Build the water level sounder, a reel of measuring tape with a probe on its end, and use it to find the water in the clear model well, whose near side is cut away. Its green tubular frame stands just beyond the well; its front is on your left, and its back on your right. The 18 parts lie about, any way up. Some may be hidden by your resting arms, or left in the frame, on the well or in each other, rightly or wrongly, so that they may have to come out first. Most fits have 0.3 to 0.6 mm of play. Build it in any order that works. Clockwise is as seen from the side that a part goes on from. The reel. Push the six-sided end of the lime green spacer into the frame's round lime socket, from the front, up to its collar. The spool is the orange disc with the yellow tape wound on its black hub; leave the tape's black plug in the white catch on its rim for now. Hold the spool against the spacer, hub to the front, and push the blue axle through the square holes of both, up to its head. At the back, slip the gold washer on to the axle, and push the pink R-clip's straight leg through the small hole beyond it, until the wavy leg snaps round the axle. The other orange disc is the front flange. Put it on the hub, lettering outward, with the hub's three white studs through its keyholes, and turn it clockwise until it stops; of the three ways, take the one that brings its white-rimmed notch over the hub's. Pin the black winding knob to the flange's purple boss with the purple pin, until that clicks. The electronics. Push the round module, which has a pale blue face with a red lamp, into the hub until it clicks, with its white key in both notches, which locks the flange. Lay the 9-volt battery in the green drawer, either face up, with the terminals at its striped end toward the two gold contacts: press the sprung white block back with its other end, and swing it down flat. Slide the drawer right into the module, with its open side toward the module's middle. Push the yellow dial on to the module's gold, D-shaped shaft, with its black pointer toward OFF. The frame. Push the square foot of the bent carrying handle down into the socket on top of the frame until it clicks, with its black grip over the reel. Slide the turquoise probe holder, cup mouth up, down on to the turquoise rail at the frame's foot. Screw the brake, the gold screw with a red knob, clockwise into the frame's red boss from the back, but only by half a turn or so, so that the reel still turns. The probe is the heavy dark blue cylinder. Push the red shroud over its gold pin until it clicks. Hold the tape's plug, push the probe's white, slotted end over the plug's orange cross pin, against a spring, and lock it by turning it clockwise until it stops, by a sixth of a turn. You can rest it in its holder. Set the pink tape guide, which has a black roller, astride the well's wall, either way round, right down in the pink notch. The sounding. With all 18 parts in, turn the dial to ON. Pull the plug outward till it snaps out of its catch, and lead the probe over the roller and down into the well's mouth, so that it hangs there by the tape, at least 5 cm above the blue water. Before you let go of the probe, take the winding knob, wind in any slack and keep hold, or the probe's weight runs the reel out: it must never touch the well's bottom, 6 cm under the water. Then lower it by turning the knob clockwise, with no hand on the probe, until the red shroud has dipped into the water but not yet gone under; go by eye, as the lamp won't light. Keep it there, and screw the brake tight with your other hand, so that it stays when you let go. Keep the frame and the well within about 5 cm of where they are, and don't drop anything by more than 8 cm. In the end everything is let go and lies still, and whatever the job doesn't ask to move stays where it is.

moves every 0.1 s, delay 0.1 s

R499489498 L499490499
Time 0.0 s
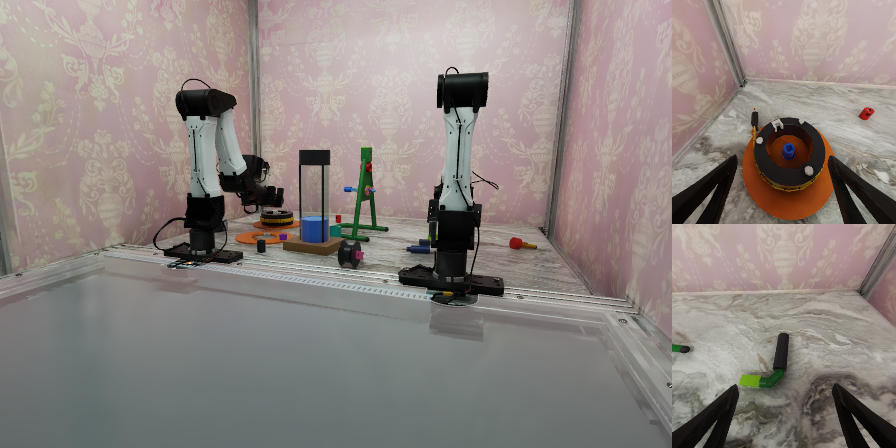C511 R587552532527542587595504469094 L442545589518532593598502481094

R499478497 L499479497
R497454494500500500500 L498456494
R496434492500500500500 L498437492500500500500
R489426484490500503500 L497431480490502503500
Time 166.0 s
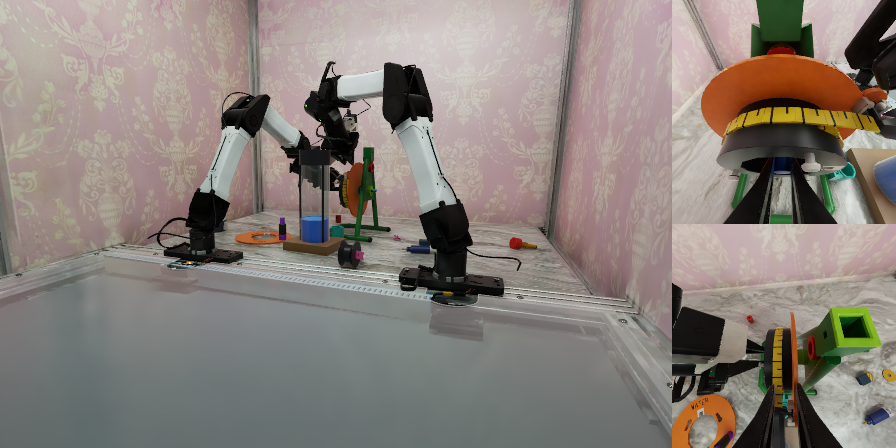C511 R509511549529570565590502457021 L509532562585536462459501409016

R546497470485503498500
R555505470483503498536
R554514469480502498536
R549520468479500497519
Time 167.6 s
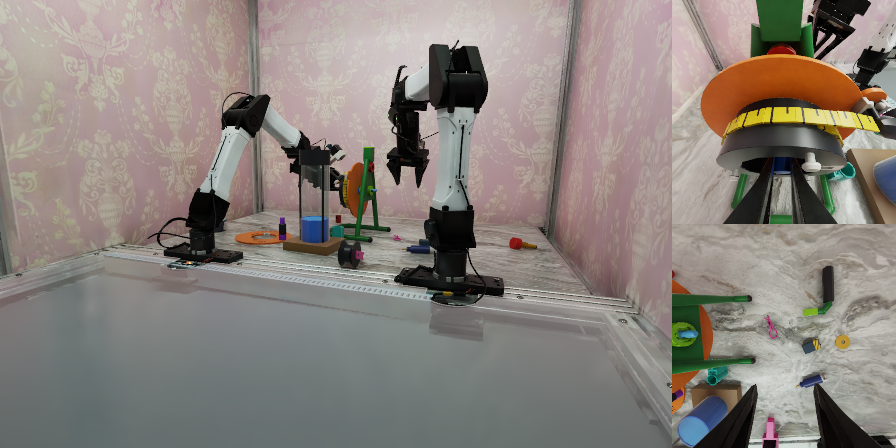C511 R551527527509594533588508454056 L509532562585536461458501409016

R535534482494497503500
R529526485494499502500
R527525485494497501500
R528526484494496500500
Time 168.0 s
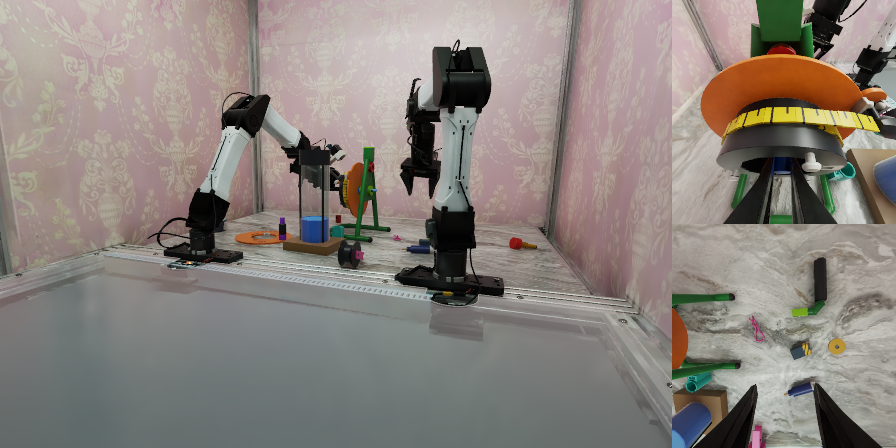C511 R560534525506595532588510454056 L510532562585536461458501409016

R534533479492495500500
R529527480492497500500
R527524479493496499500
R528526477492494499500
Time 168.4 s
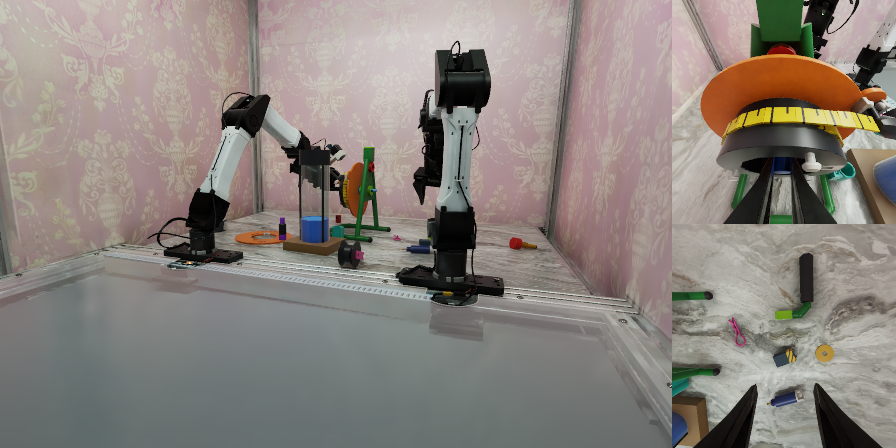C511 R569541523506595530590509456056 L510532562585536461458501409016

R533531471490494499500
R527525474491496499500
R522524476491495499500
R517524476490494499500
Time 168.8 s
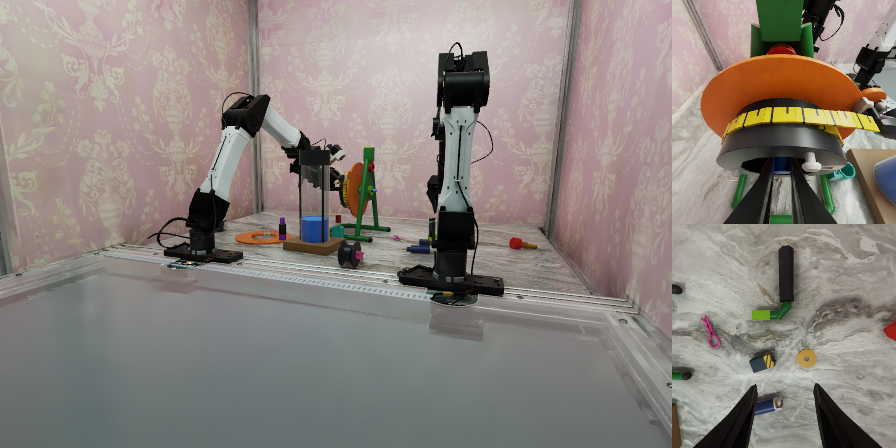C511 R578546520507596528591506459056 L510532562585536461458501409016

R517527474489495500500
R517527473489497500500
R513526475489497501500
R508523477489498502500
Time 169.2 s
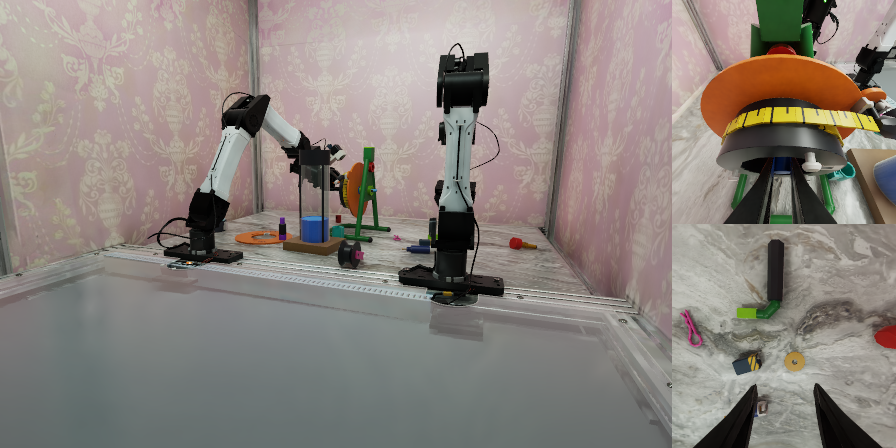C511 R583550517508596527593502464056 L510532562585535461458501409016

R504523480490499502500
R501524482490500503500
R500526482490500503500
R501526482490501503500
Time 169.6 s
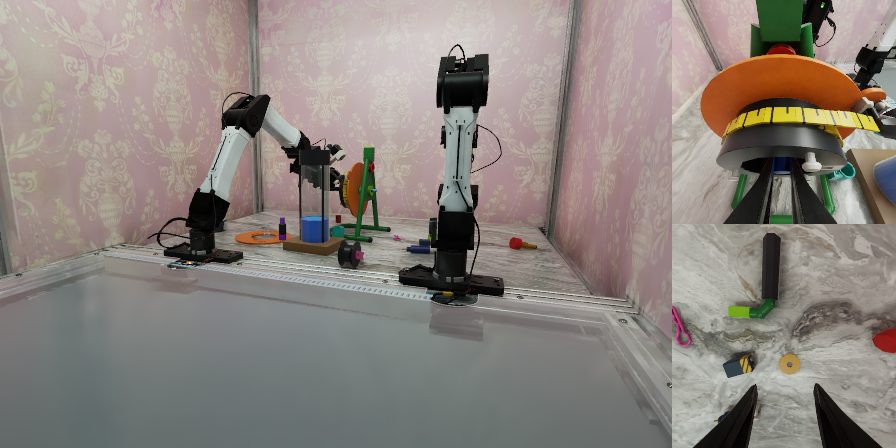C511 R584551517509596527594501466056 L510532562585535461458501409016

R500526482491501503500
R500524482491501503500
R500521481491501503500
R500519481491501503500
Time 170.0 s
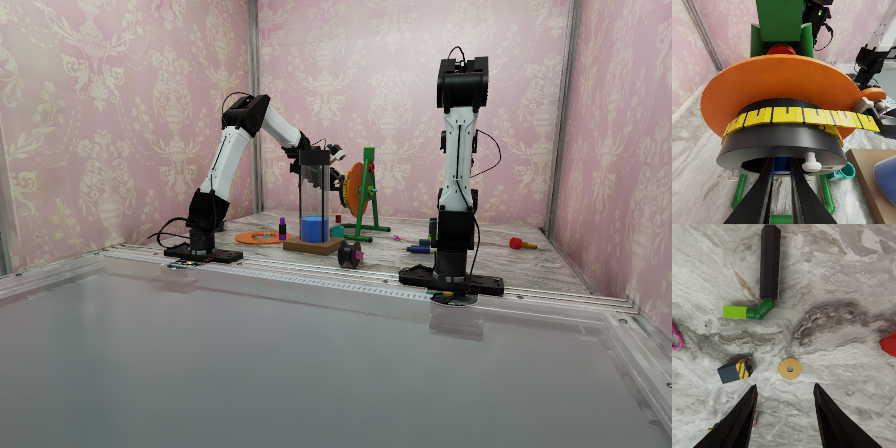C511 R584554518509596527594501466056 L510532561585535461458501409016

R500517480490502503500
R500517479490502504500
R499517478490502504500
R499517479490502504500
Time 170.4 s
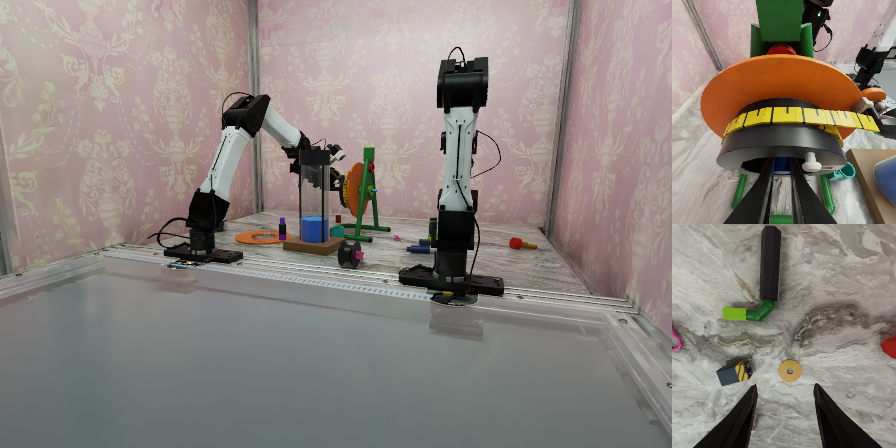C511 R585555518509596527594501466056 L510532561585535461458501409016

R499515480491501503500
R498511484493501503500
R498505490496500502500
R499501495
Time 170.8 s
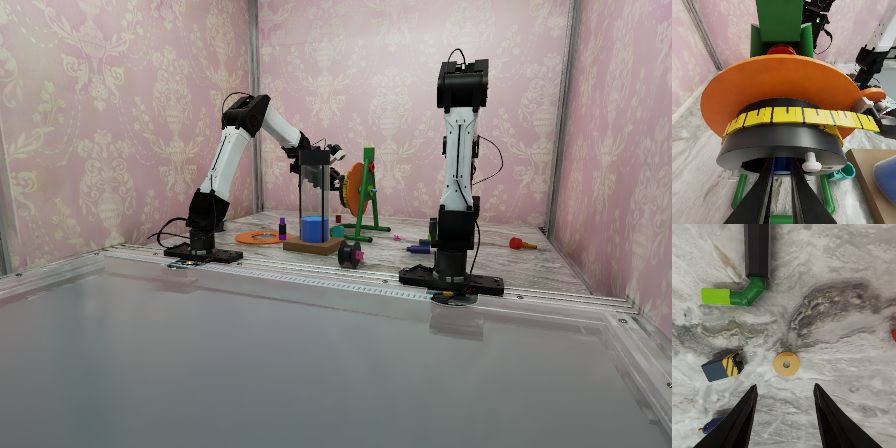C511 R585558514507598520594501465056 L510532561585535461458501409016

hold
hold
hold
hold
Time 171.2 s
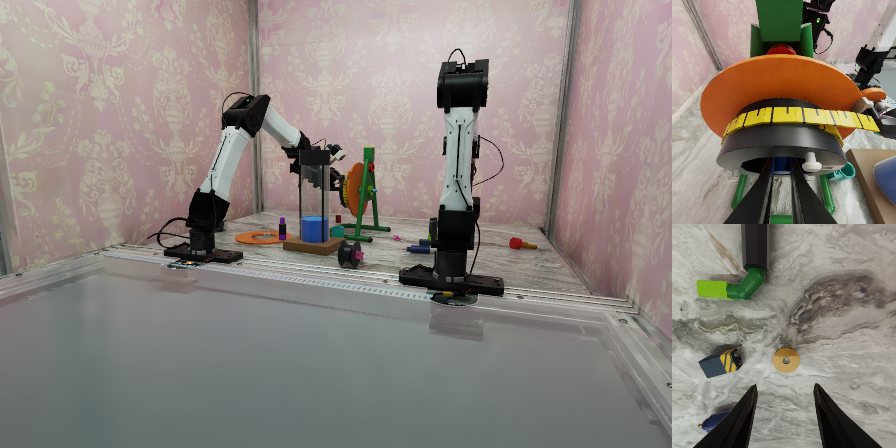C511 R584559513506598519594501465056 L510532561585535461458501409016

R501507502
R502514503
R502513503
R503513506
R504510508503500498500
R504511509503500498500
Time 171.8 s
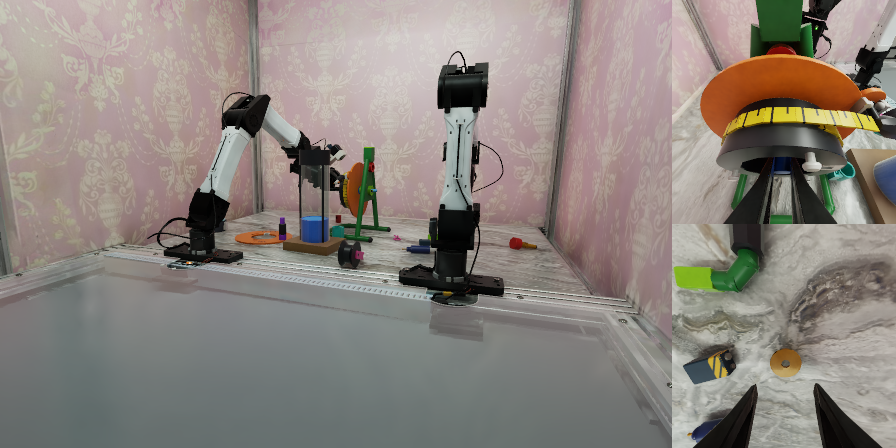C511 R584563512505598517594501465056 L510532561585535461458501409016

R504509507
R504507507
R504506507503500498500
R504508506
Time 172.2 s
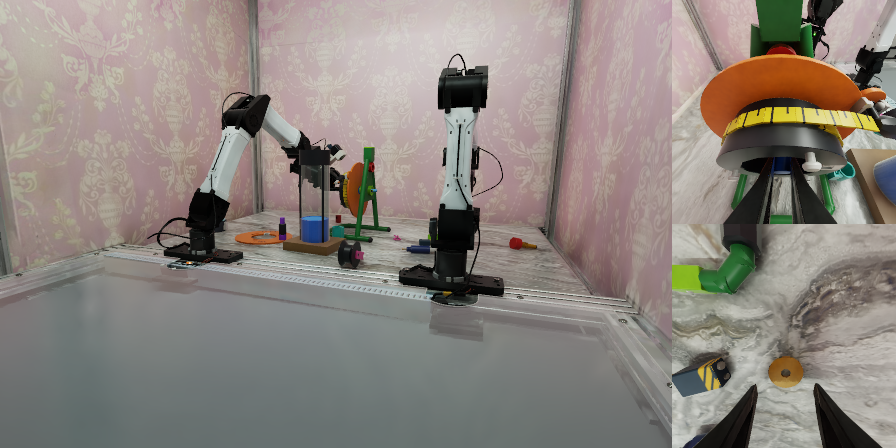C511 R584566513505598518594501465056 L510532561585535461458501409016

R504509506
R504508506
R504504506
R504501505
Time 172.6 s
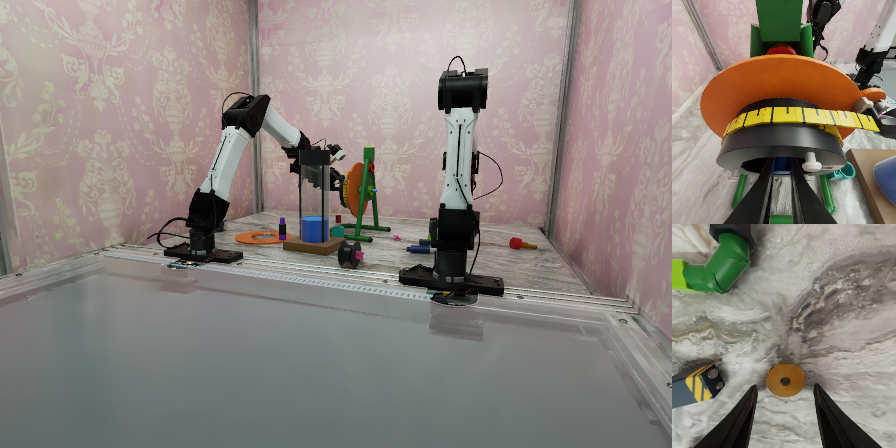C511 R585569513505598518594501465056 L510532561585535461458501409016

R503500505
R503500504
R502500504
R502500503
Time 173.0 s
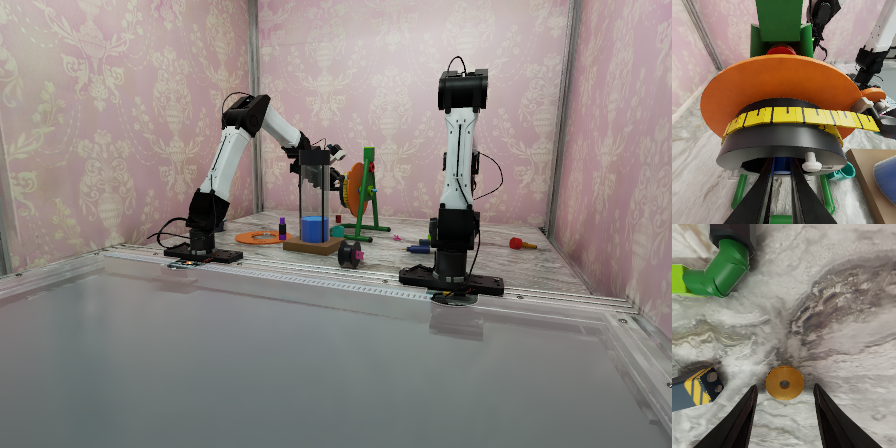C511 R585569513506598519594501465056 L510532561585535461458501409016

R501501502
hold
hold
hold
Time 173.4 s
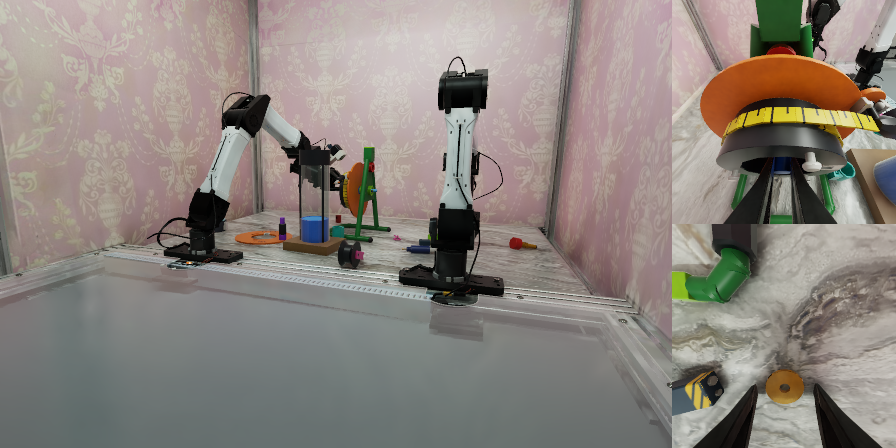C511 R585569514506598520594501465056 L510532561585535461458501409016

R500500500499500500460
R500500500500500500460
R500500499499500500462
R500500499499500500465
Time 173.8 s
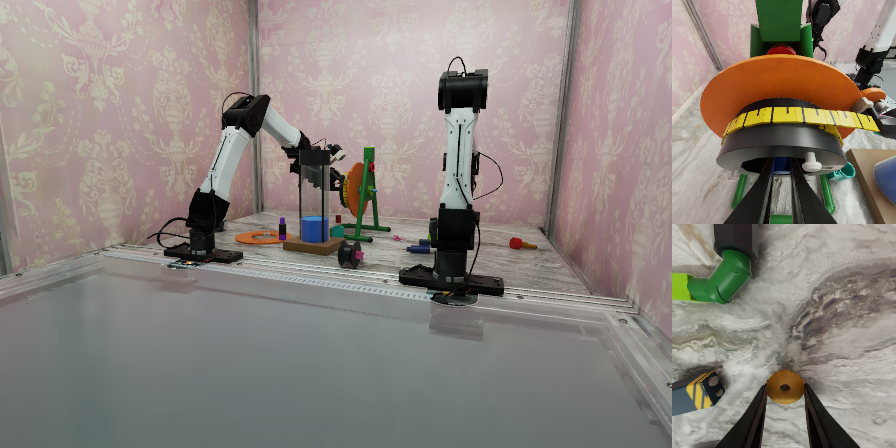C511 R585569514506598520594501465036 L510532561585535461458501409016

R500500499499500500465
R500500499499500500465
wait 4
R500491499
R500481499
R495466504502500505490
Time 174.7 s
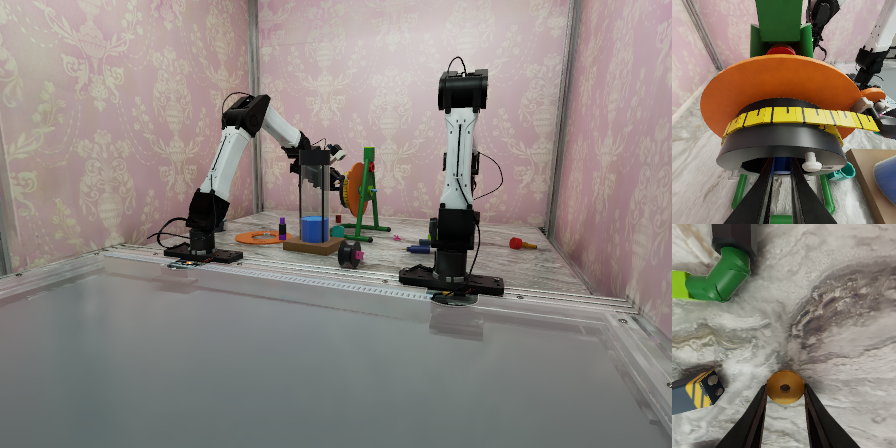C511 R585569514506598518594501465036 L510532561585535461458501409016

R490452511506500509490
R475450523514501522490
R461454531519501535490
R449462534521502545490
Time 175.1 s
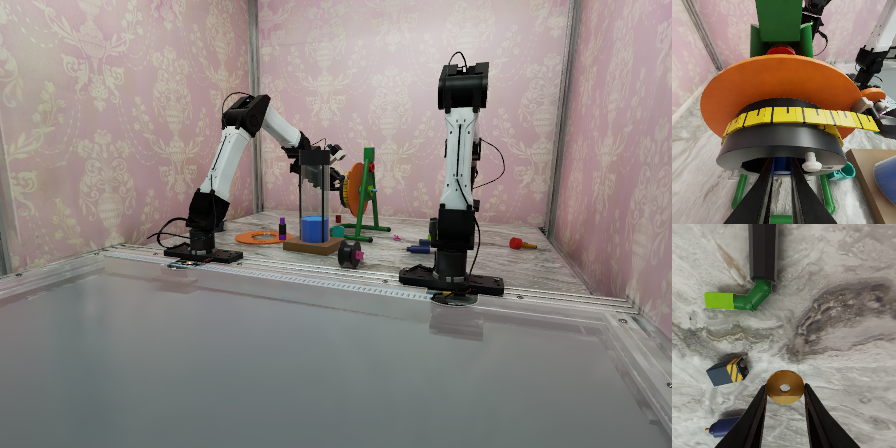C511 R583559517496598522593511465036 L510532561585535461458502409016

R442464538522502550490
R439463542524501553490
R440460546525501554490
R441456548527501554490
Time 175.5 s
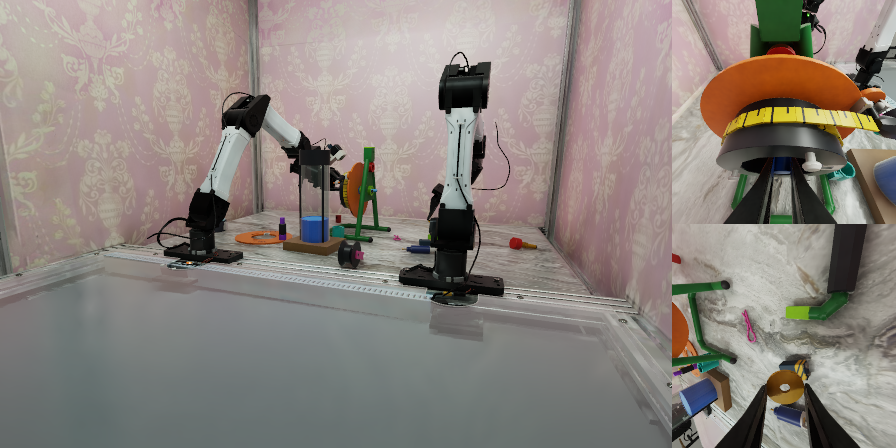C511 R568553526458582537577555468036 L510532561585535461458502409016

R441455545527501555490
R442454543528500555490
R443448544529499554490
R446444544530498548490
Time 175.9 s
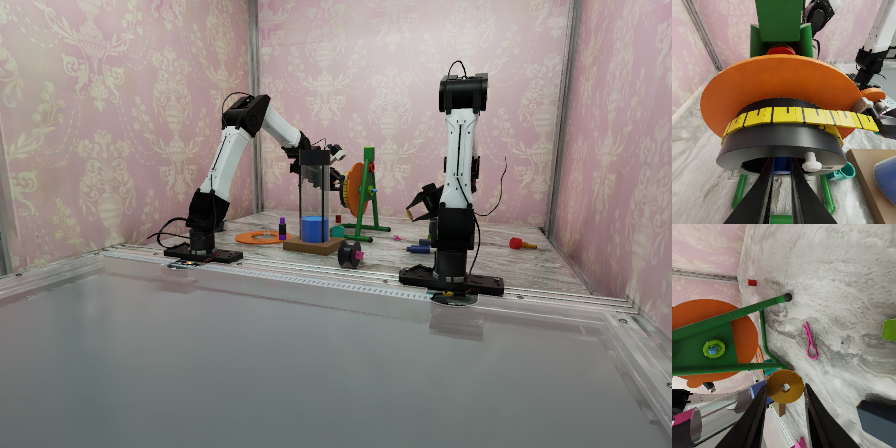C511 R553549537430548553541588474036 L510532561585535461458502409016

R443441544531498545490
R441445536527497537490
R439448527524496531490
R447450516522495525490
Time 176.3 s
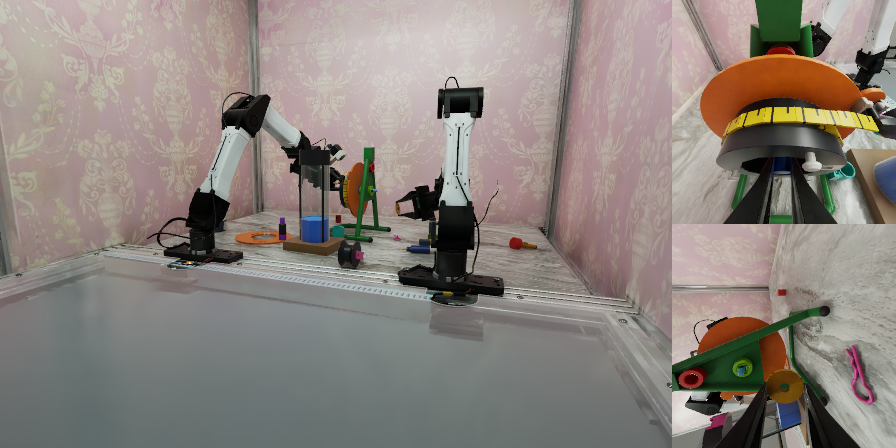C511 R546546548424524561517597483036 L510532561585535461458502409016

R459453508520495520490
R475457502517497514490
R491462499515500508490
R499467497513501503490
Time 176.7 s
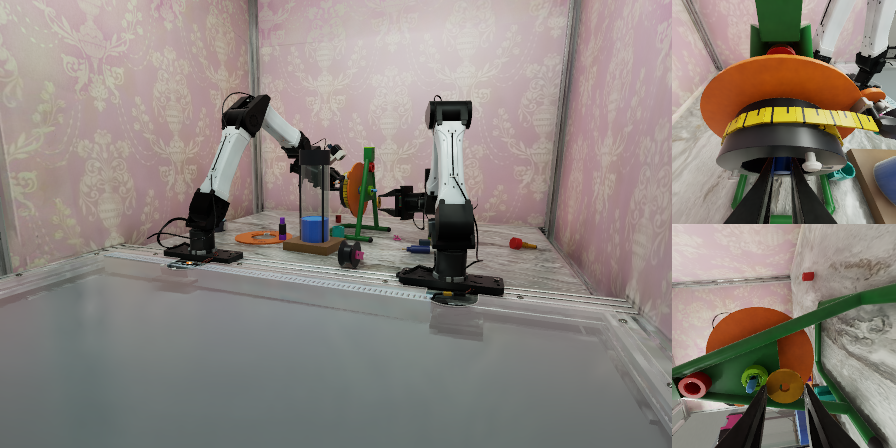C511 R533541552419506558500600491036 L510532561585535461458502409016

R501475497511500501490
R500480496509500500490
R500481497509500500490
R500484497508500500490
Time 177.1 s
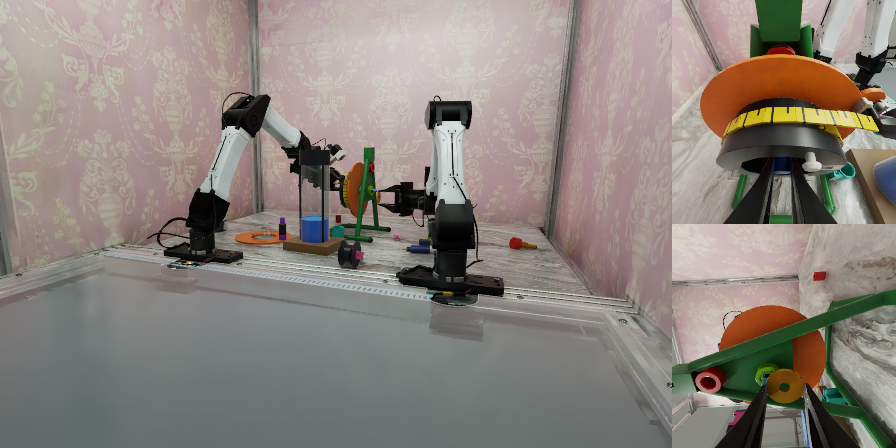C511 R533538552419502559498600495036 L510532561585535461458502409016

R500485498507500499490
R501488499505500499490
R501491499504500499490
R501494499
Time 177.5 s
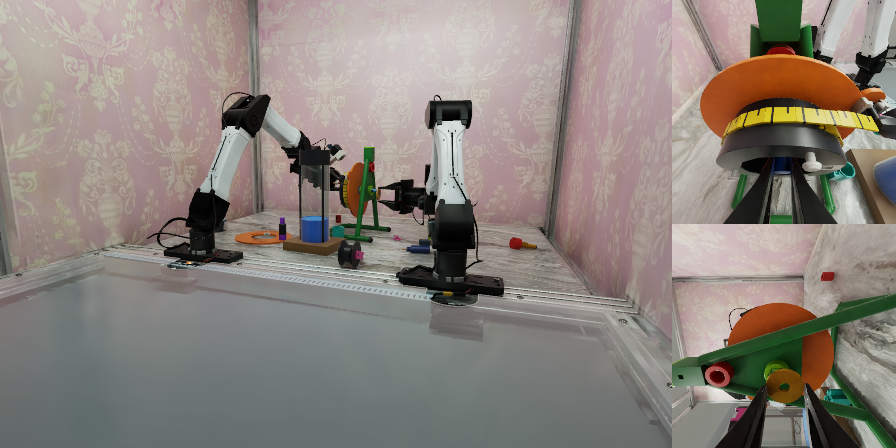C511 R533535551419498559498600500036 L510532561585535461458502409016

R500499500
hold
hold
R499499498499502499490
R499497496499504498490
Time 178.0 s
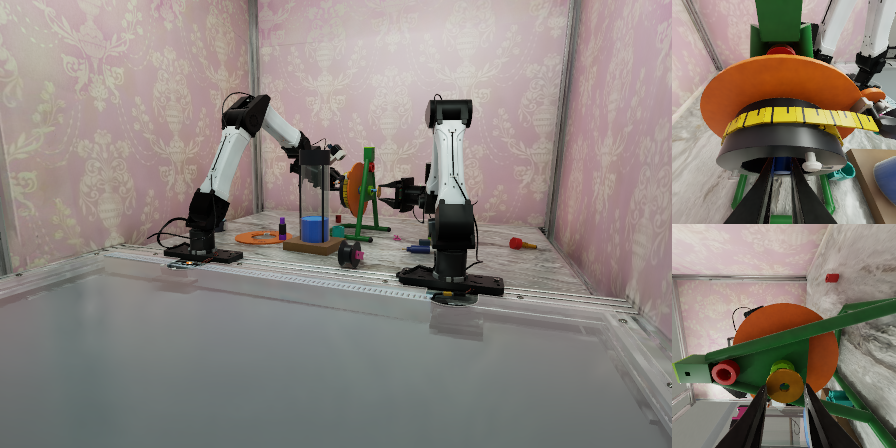C511 R533534551419498559498600501036 L510532561585535461458502409016

R499497497499503498490
R500500500499503498490
R500505503497502499490
R500508502496501500490
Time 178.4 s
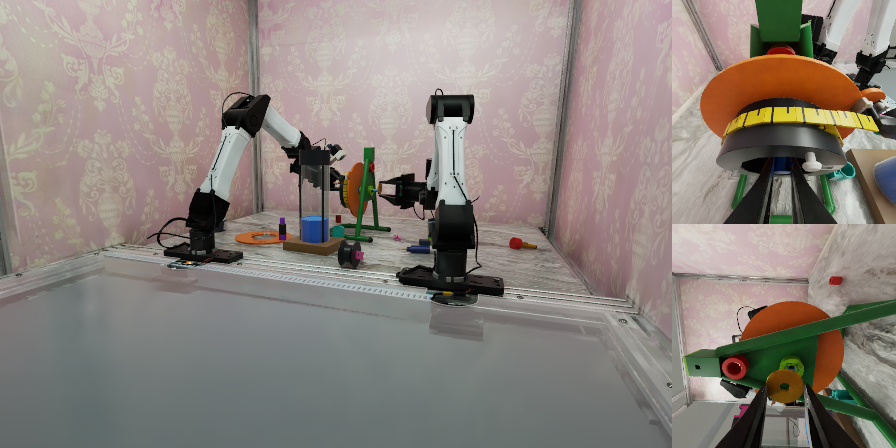C511 R533531550420498561500600503036 L510532561585535461458502409016

R499507502497501500490
R499505502
R499504502
R500504501
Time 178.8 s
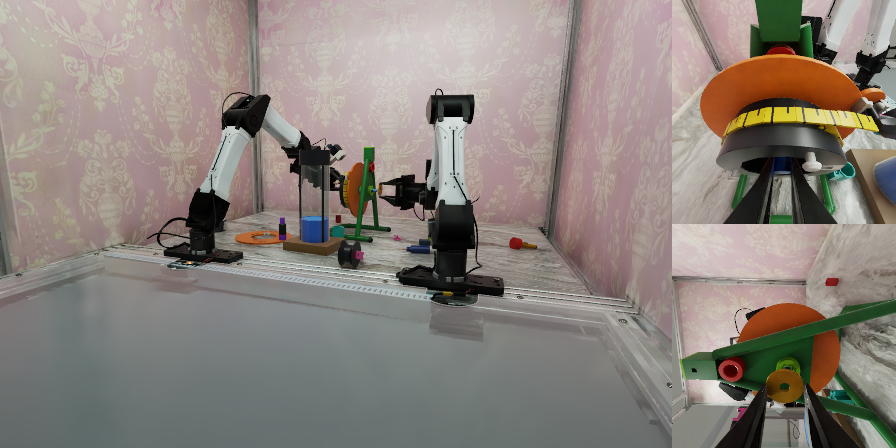C511 R533532550421499561500600502036 L510532561585535461458502409016

R499503500
R499502500
hold
R496502500500498500490
R494503499500496501490
R495503500500497501490
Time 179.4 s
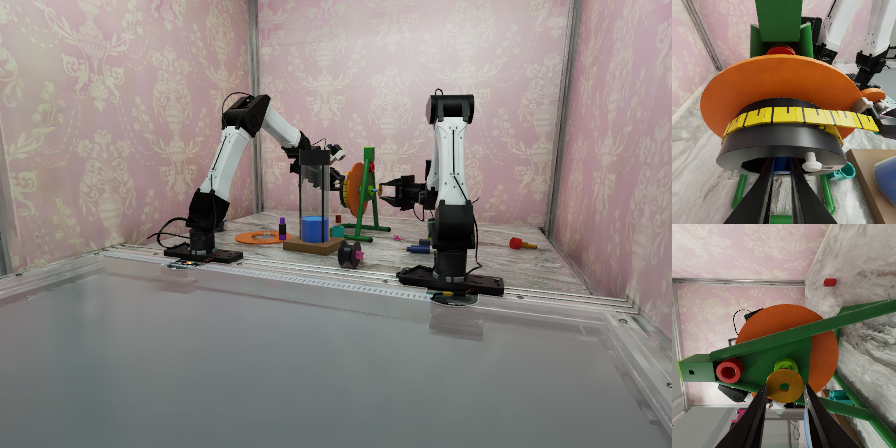C511 R533533550421500562500600501036 L510532561585535461458502409016

R497503500500497501490
R498503501
R498502501
R498501501
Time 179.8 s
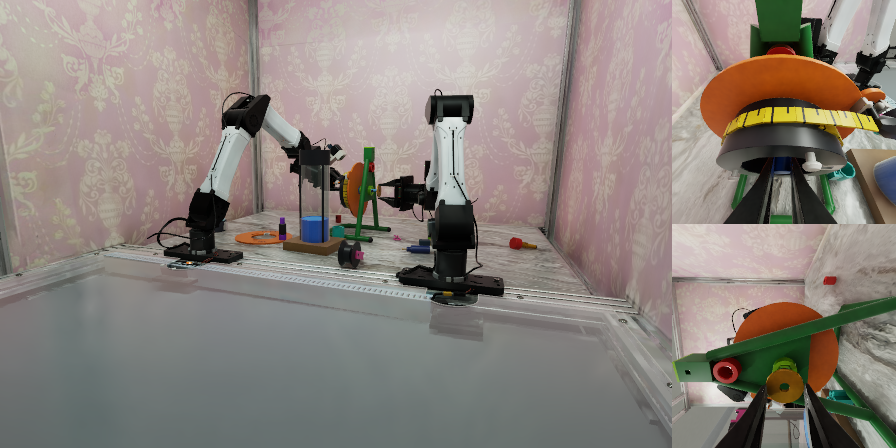C511 R533533550421500561500600501036 L510532561585535461458502409016

hold
hold
hold
R500498501
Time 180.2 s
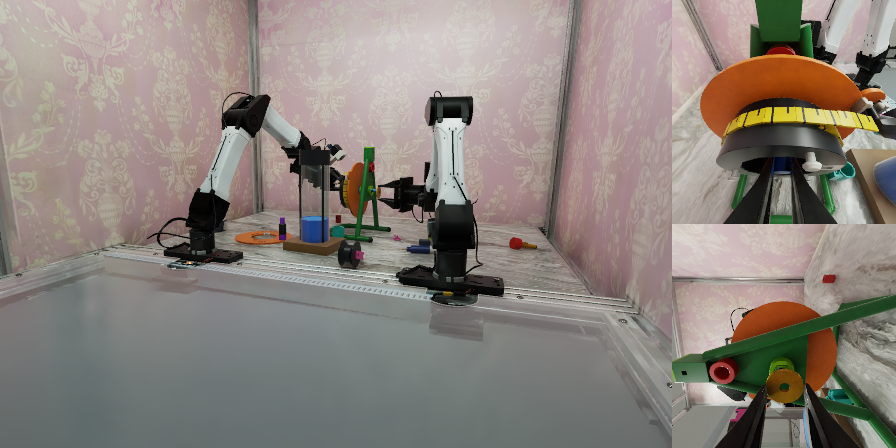C511 R532534550420500560500600500036 L510532561585535461458502409016

hold
hold
hold
hold
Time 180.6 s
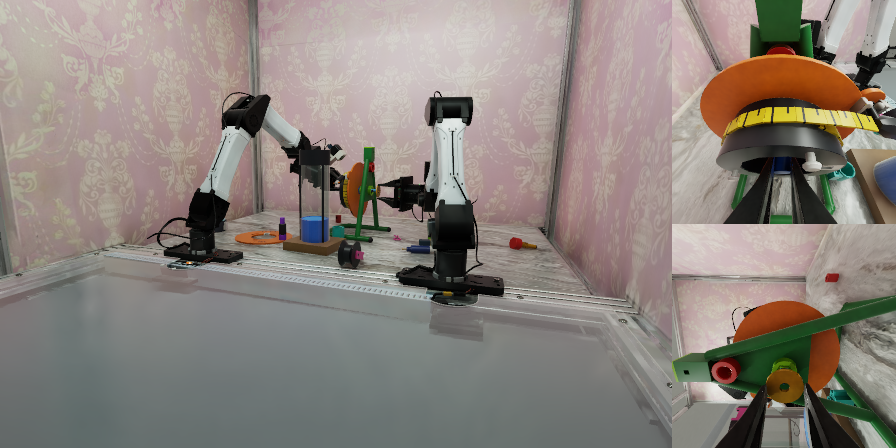C511 R532533551420499560499600501036 L510532561585535461458502409016

R500500501500501499490
R499499501500502499490
R497499502
R495499502
R495498503
R494498504
R492498504
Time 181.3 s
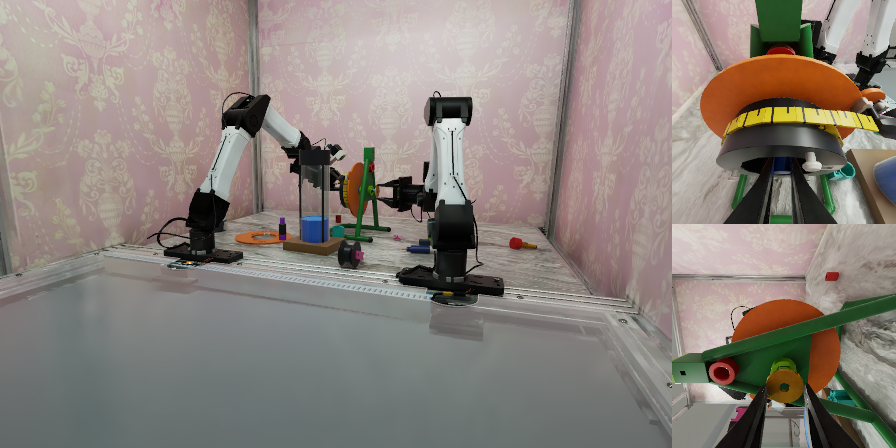C511 R531534551420499560499600501036 L510532561585535461458502409016

R490497504
R490497504
R490497503
R490497503
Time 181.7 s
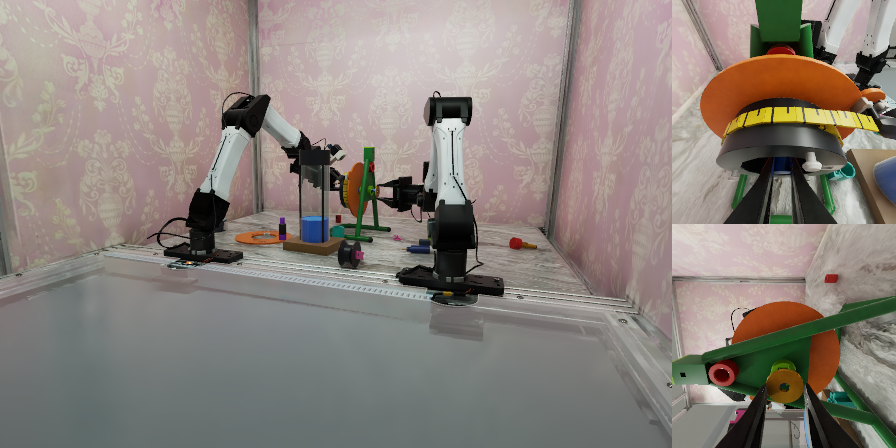C511 R531534551420499560500600501036 L510532561585535461458502409016

R490497503
R490497503
R490497503
R490497503
R490497503
R490497503
R490497503
R490497503
R490497503
R490497503
R492497502
R494498501
R495498500
R497498499500500498490
R497498499
R496499498
R496499499
R496499499
R497499499
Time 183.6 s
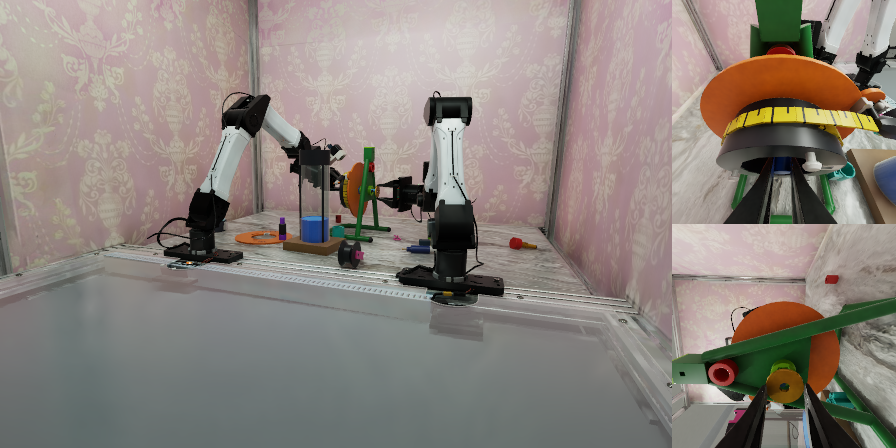C511 R531534551420499560500600502036 L510532561585535461458502409016

R497499500
R497498500
R497497500
R497497500
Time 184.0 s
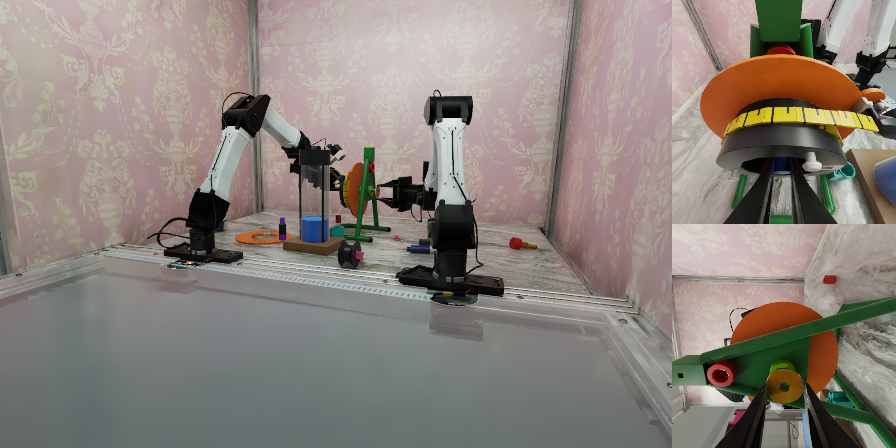C511 R531534551421501561501600500036 L510532561585535461458502409016

R497496500
R497496500500499500490
R497496499
R497497499500499501490
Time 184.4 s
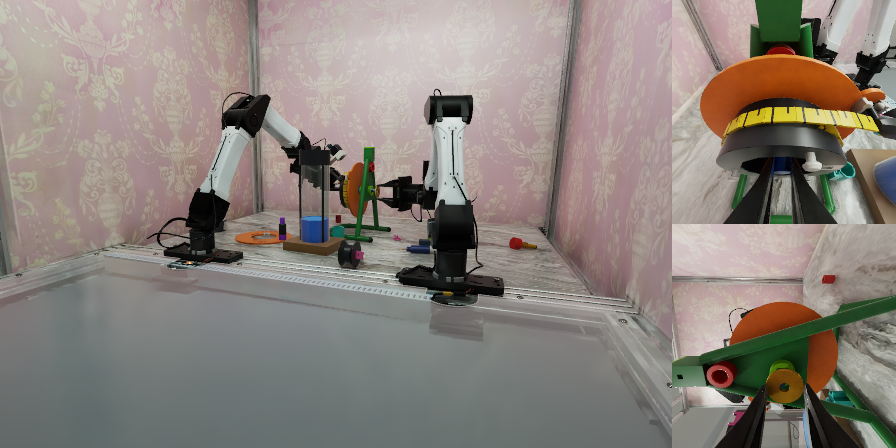C511 R531534551421501561501600499036 L510532561585535461458502409016

R496497498
R497498498
R497498498
R497499498
R497499499
R497499499
R498499500
R498498500502499500490
R498497501
R498497501
R498496500503499499490
R498496500503499499490
R497496499503499499490
R497497499
R497498499501499500490
R497498499
R497498499
R497497499
R497497499
R497498499
R497498499
R497498499
R497498499
R497498499
R497498499
R497498499
R498498499
R497497499
R496497499
R496497498
R496497498
R496498498
R496499498
R496500499
R497499499
R498499500
R498499500
R499498501
R498497501
R498496500501499501490
R497495500500500501490
R496495499
R496496498
R496496498499499501490
R496497497
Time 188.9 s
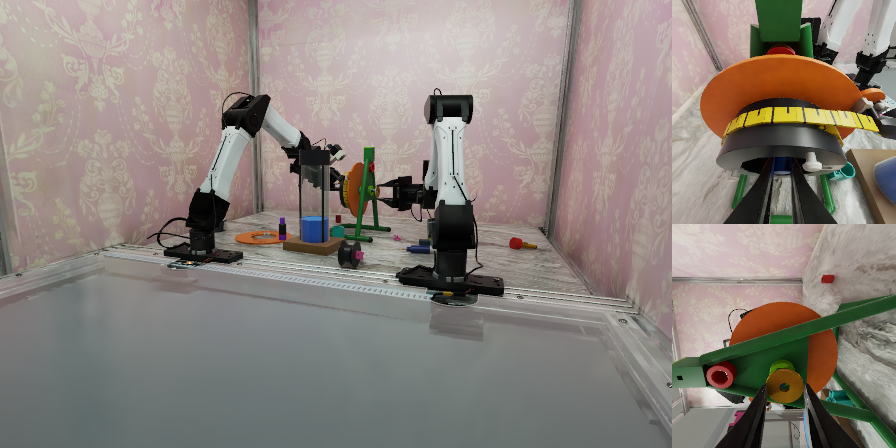C511 R531534551421502561501600499036 L510532561585535461458502409016

R496498497
R496499498
R496500498
R497500499
R498500500501499501490
R499499501
R499498501502499500490
R499496501
R499495501503499500490
R498495500503500499490
R497495499503500499490
R497496499
R496498499501499500490
R497497499
R496497499
R497497499
R496497499
R496497499
R497497499
R497497499
R496497499
R496497499
R496497499
R497497499
R497497499
R497497499
R498499499
R500501500500500500490
R502501500
R503501499
R504501498
R504501498
R505501498
R505501498
R505501498
R505501498
R505501498
R505501498
R505501498
R504501498
R503500498
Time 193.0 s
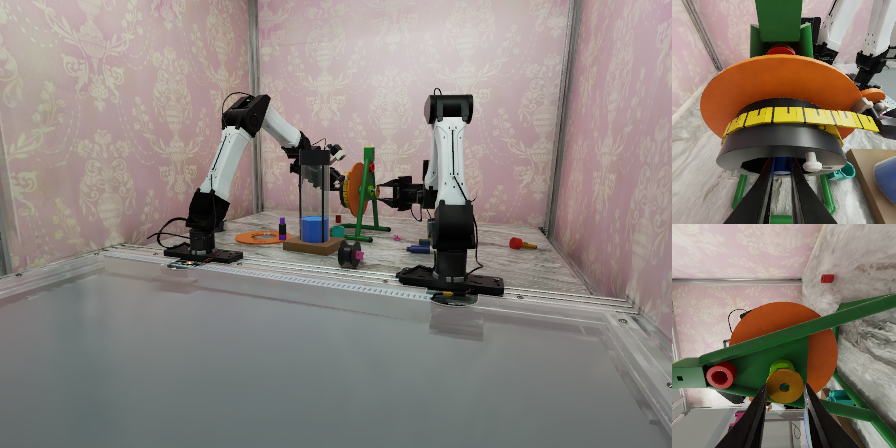C511 R531534551421502561501600498036 L510532561585535461458502409016

R502500498
R502500500
R502499501
R503499501
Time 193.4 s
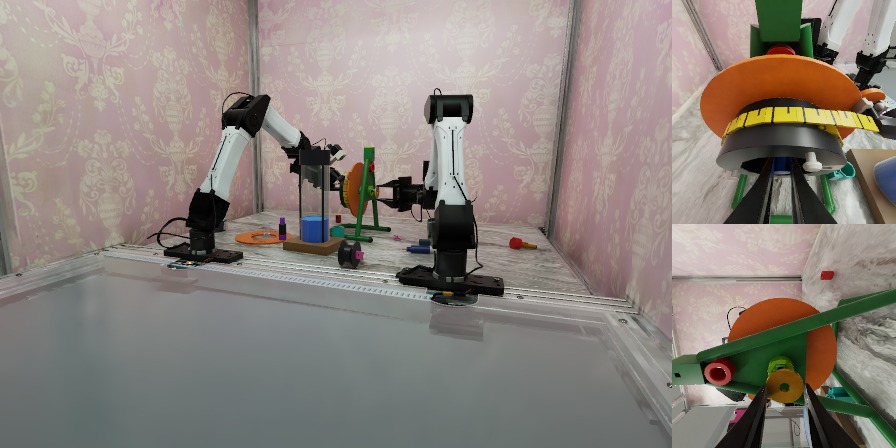C511 R531534550420502560501600498036 L510532561585535461458502409016

R502499501
R502499501
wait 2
R502498501
R504496501501501502490
R504496501
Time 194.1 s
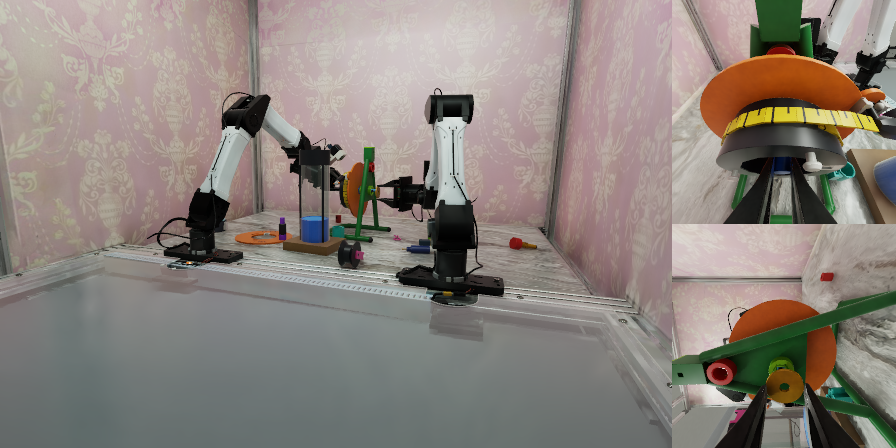C511 R532534550420502560501600498036 L510532561585535461458502409016

R502498501
hold
R500503500
R499504500
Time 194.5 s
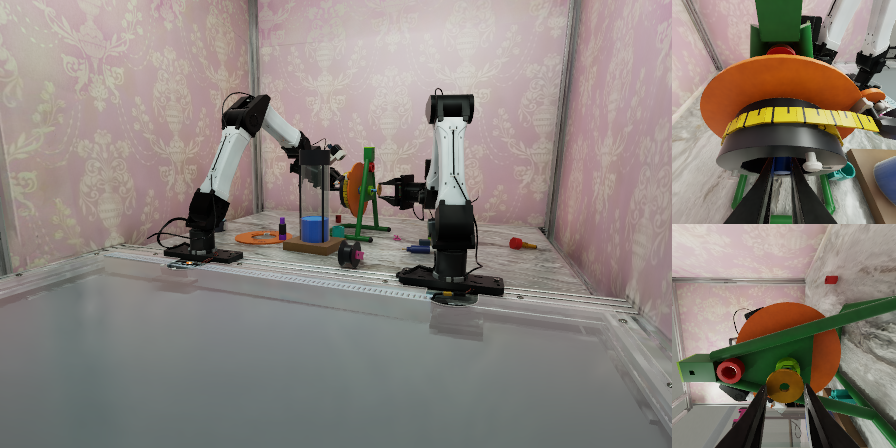C511 R533532550421500561500600500036 L510532561585535461458502409016

R499504500
R500504500
R500504500
R500505500
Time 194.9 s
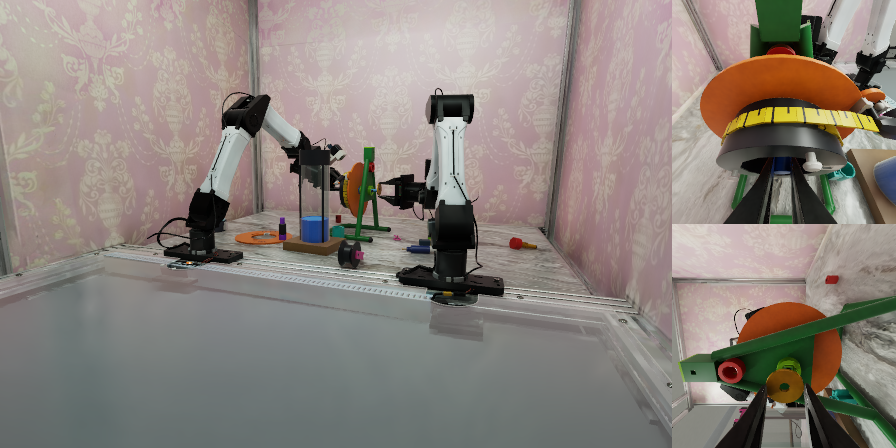C511 R533532550421499561499600500036 L510532561585535461458502409016

R500504501
R500504501
R500504501
R500504501
R500502500
hold
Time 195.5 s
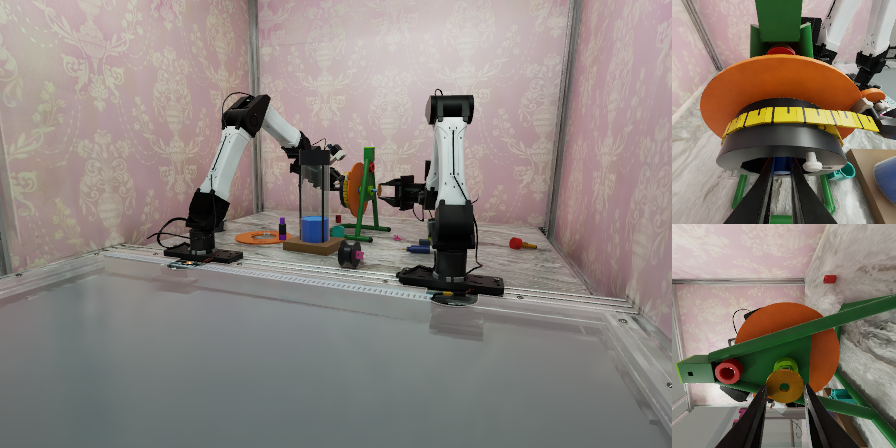C511 R533533550421500561499600499036 L510532561585535461458502409016

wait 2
R498500500
R496500501500499500490
R495501501
R494501501500498499490
R493500502
R492499503
R491499504
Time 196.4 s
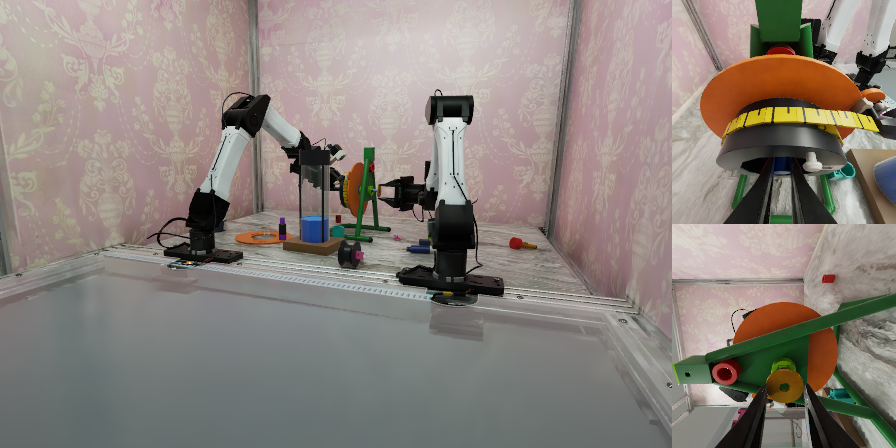C511 R532534550420500561499600498036 L510532561585535461458502409016

R491499505
R492499506
R491498507
R492498507
R492498507
